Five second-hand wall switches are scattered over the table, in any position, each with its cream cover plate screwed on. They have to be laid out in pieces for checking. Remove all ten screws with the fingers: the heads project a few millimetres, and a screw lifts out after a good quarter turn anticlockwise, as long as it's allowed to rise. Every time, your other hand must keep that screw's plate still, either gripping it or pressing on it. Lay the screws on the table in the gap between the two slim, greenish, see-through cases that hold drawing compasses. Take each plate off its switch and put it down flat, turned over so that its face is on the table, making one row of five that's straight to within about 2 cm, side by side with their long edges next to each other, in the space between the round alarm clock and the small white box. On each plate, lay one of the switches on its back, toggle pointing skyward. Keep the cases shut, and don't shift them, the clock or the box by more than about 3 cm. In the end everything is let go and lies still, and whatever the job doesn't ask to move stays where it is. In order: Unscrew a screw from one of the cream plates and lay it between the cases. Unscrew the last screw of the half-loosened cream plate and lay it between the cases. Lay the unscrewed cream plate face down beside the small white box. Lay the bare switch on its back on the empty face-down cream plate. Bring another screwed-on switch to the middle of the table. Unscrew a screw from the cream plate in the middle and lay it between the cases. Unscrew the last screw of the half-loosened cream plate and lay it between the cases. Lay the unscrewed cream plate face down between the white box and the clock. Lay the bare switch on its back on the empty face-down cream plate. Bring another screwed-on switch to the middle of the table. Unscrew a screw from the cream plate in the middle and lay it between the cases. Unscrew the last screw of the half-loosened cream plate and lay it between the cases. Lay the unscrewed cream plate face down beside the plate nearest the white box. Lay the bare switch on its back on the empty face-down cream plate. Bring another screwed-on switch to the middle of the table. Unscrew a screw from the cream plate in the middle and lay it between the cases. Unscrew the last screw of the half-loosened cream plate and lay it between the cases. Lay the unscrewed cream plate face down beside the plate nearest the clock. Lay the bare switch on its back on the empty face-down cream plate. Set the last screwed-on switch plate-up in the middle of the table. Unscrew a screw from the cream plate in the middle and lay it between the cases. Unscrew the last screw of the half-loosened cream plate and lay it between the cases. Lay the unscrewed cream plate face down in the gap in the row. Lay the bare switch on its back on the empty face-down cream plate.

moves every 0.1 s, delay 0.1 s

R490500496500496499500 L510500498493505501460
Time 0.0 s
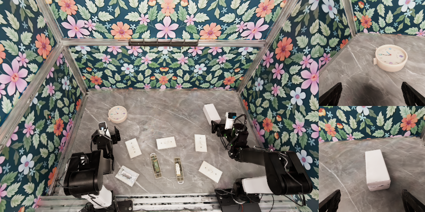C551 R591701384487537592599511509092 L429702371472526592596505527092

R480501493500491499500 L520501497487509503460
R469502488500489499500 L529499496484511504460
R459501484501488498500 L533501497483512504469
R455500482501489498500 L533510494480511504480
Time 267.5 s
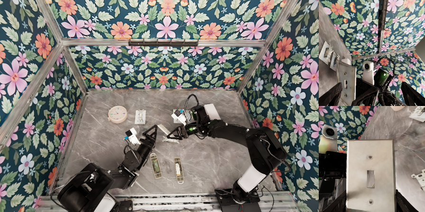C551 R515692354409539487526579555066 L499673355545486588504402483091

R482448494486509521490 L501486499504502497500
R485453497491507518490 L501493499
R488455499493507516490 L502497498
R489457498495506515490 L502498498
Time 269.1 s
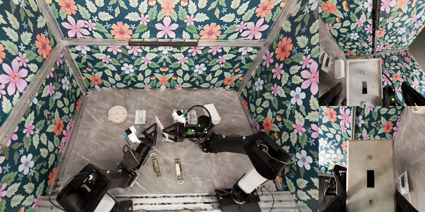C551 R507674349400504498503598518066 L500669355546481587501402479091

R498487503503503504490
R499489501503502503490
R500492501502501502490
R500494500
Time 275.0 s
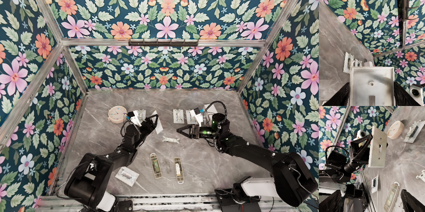C551 R528677354405524520531582548091 L498682377552515584542410490066

R532548509514511477500 L497545526485504529490
R533548509514511477500 L495545525485504529490
R533546510514511477500 L494545524485504529490
R534544510515511477500 L492545524485503530490
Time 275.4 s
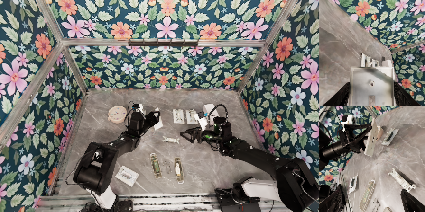C551 R537688357415538536552564556091 L499692389548539578566425497066

R534542511515512477500 L491545523485503530490
R535540511516512478500 L489544523486502530490
R535538512516512478500 L487544522485502531490
R535534513518512479500 L487544522485501531490
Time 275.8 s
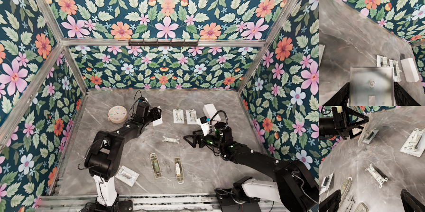C551 R545699359428548550569543559091 L499701401539558572583444499066

R534531514519512479500 L486544520485501531490
R533530515519511480500 L486545518485501531490
R528525513518511480500 L486545513485502531490
R523519511516510482500 L487542508486501528490
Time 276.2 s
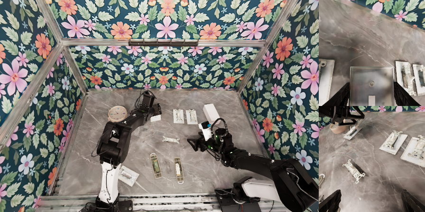C551 R552706362440550563579522558091 L497709411526570567593465501066

R518511509515510485500 L489537501487501525490
R513507506510507490500 L491533495488501522490
R511507503505505494500 L492529493489501519490
R510507501502504496500 L493525492491500517490
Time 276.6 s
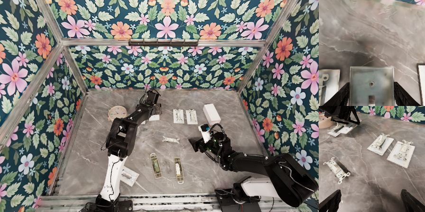C551 R556708365451547573584503554091 L495718416511580560599486501066

R508509499500503497500 L493522491492500515490
R508511497499502497500 L493520491493499513490
R507511496498502497500 L494518491494499510490
R506511496498502498500 L495518491495499508490
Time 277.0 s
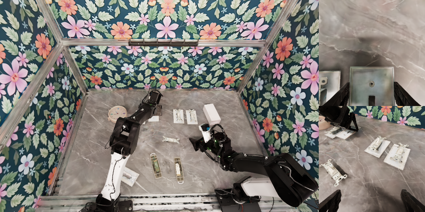C551 R557708365453547575585501553091 L495722416505582557600494500066

R504506499 L496518491495499506490
R502504499 L497516491496499505490
L497514492496498505490
L498511492497498505490
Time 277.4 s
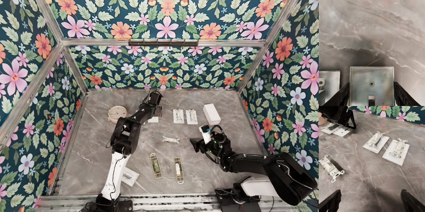C551 R558710365455548575585500552091 L494724416503583556600496500066

L498510492497498505490
L498510492497498504490
L498510492497499504490
L498509492497499503490
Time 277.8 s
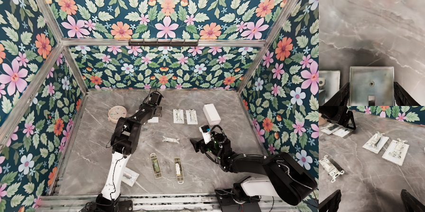C551 R558710365455548575586500552091 L494724416502583556600497500066

L497508493497499503490
L497507494497499502490
L497506496
L498504497
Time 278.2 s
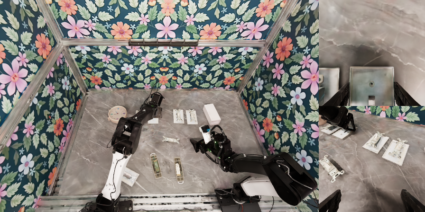C551 R558710365455548575586500552091 L494726415500584554600500501066

L499501499
hold
hold
L500499500500500500514
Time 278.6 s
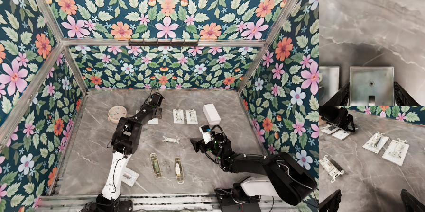C551 R558710365455548575586500552091 L493727414499584553600501501066

hold
L500498500500500500512
L500497500
L500488501
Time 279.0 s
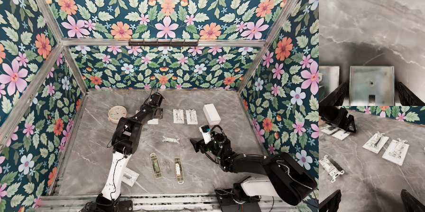C551 R558710365455548575586500552091 L493727414499585553600501501079

L500479501
L501472502501501499500
L502464504501502499500
L508458500503511498500
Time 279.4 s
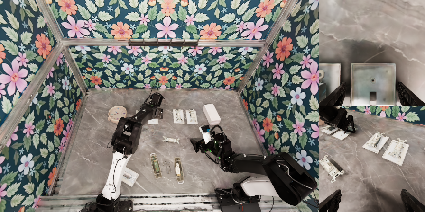C551 R558710365455548575586500552091 L493726413498586550600502501079

L513454496504519498500
L518457486504526497500
L521459481504529497500
L523464479505531496500
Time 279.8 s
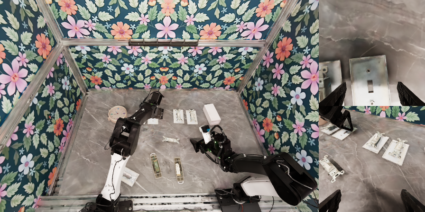C551 R558710365455548575586500552091 L495721409505587548599502486079

L525468481506532496500
L525471481506532495500
L527471481506533495500
L528470480507533495500
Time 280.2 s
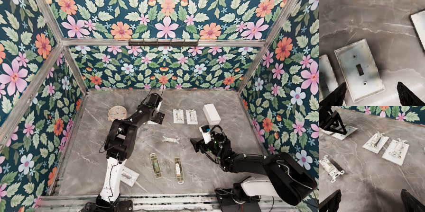C551 R558710365455548575586500552091 L498719401518588543592501460079

L529469479507533494500
L529469477507533494500
L529470476506534494500
L528472474506534494477
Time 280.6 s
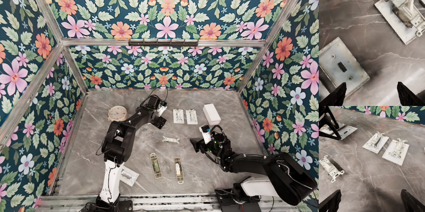C551 R558710365455548575586500552091 L504718393531588536577499436079

L527474472505534494477
L527475469504534494488
L526475469504533494500
L526475468504533494500
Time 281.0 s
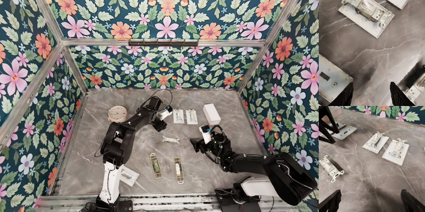C551 R558710365455548575586500552091 L510716385542587524552498415056

L525476466503533494500
L524477466503533494500
L524477466503533494500
L524478468503533494500
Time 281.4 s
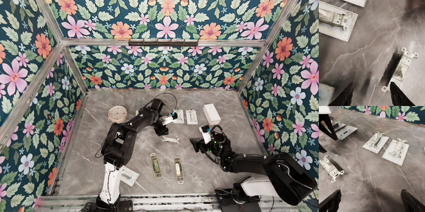C551 R558710365455548575586500552091 L514716376547587512529497404056

L523479472503531493500
L520480479503525493500
L515489483501521493500
L512495486500518494500
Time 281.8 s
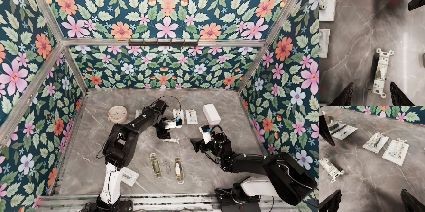C551 R558710365455548575586500552091 L519714369550587500502499400056

L512499488500517494500
L512501489499515495500
L511498491499512495500
L510496494499509494500
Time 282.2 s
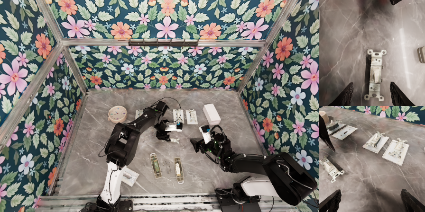C551 R558710365455548575586500552091 L520717366549587494490499401056

L509496496500506494500
L509498496499504494500
L509499497499503494500
L508499496499503494500
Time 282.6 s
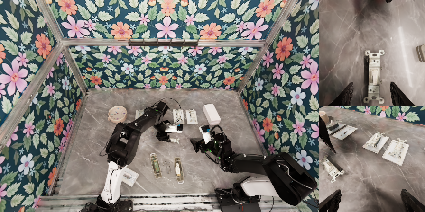C551 R558710365455548575586500552091 L520717366550587494487500401056

L508499495498503495500
L508498495498503495500
L508497495498503495500
L508496495498503495500
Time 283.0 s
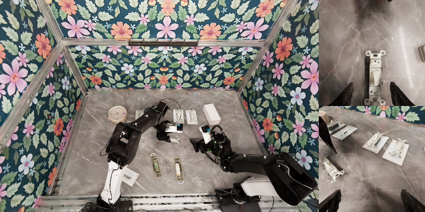C551 R558710365455548575586500552091 L520718367550586494487500401056

L508495495498503495500
L507496496498502496500
L505497497499502497500
L503497499
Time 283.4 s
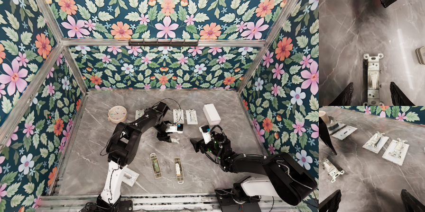C551 R558710365455548575586500552091 L522718365553585491485499401056

L501497500
L500498501
L500498501
hold
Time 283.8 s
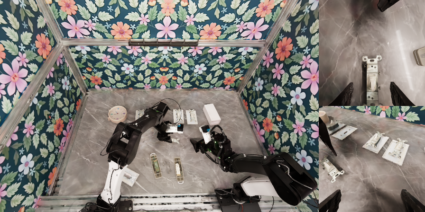C551 R558710365455548575586500552091 L523717365553584491484499401056

hold
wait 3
L500507502
L501513503
L502521503
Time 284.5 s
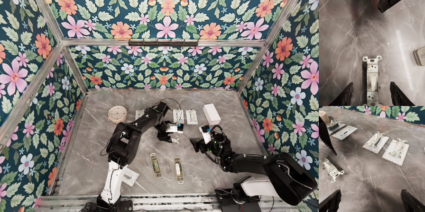C551 R558710365455548575586500552091 L523718365553584491484499401056

L502526502500499500500
L501524500
L499522497
L499514496
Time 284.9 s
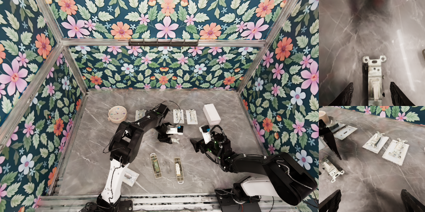C551 R558710365455548575586500552091 L523723366553584490484499401056

L499508495
L499505496
L499504497
L499502498
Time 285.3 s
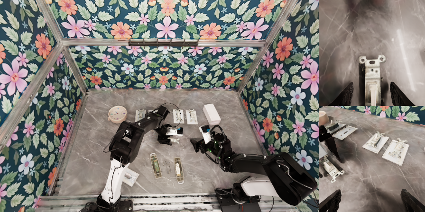C551 R558710365455548575586500552091 L523725365553584490484499401056

L498502498
L498502498
L498502498
L498501498500498500480
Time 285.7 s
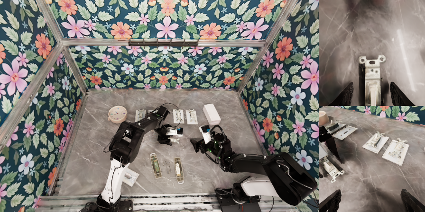C551 R558710365455548575586500552091 L523726365553584490484499401056

L499500500501498500480
L500498501501499500460
L499497500501499500463
L499489500501498501480
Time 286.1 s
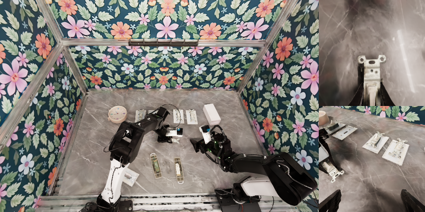C551 R558710365455548575586500552091 L523727365554584491485499401020

L499480500501496501480
L497471505501489500480
L495465510501482500490
L491467517501476500490
